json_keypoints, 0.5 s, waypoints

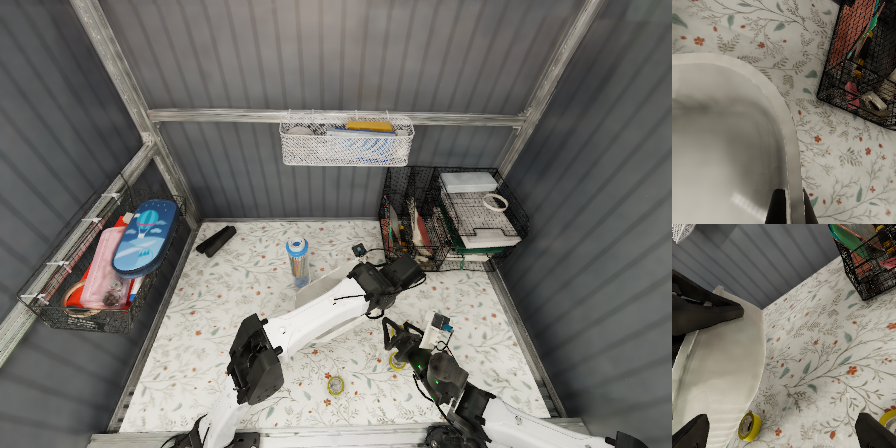R 242 -147 147, 92 35 -20, 14 -74 -66, 90. L 343 -93 191, 62 -8 -78, 28 -91 31, 4. Camera -53 37 871, 67 -3 -74, -3 -100 2
{"right": {"points": [132.1, -189.0, 171.2, 234.5, -106.7, 183.5, 249.4, -187.5, 111.0]}, "left": {"points": [268.5, -83.4, 285.0, 345.9, -103.5, 194.8, 339.3, -82.1, 187.5]}}

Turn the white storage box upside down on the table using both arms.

{"right": {"points": [105.2, -141.5, 168.1, 206.7, -63.4, 199.3, 223.6, -127.2, 111.9]}, "left": {"points": [270.8, -61.9, 326.4, 353.0, -75.0, 239.4, 345.0, -58.4, 231.6]}}
